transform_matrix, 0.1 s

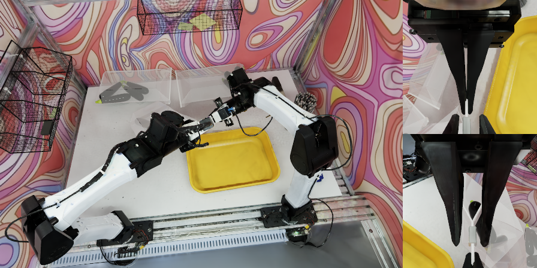R 293 -19 243, -25 92 -30, 77 38 52, 2. L 270 5 256, 62 -60 -51, -78 -36 -52, 17. Camera -114 14 865, 50 -3 -86, -10 -99 -3
right matrix: -0.591 0.765 -0.255 0.293 0.094 0.379 0.921 -0.019 0.801 0.520 -0.296 0.243; gripper: 0.002
left matrix: -0.126 -0.777 0.617 0.270 -0.717 -0.358 -0.598 0.005 0.685 -0.518 -0.512 0.256; gripper: 0.017

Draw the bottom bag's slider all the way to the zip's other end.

right matrix: -0.594 0.763 -0.254 0.293 0.095 0.380 0.920 -0.019 0.799 0.523 -0.298 0.242; gripper: 0.000
left matrix: -0.126 -0.777 0.617 0.269 -0.717 -0.358 -0.598 0.005 0.685 -0.518 -0.512 0.256; gripper: 0.000
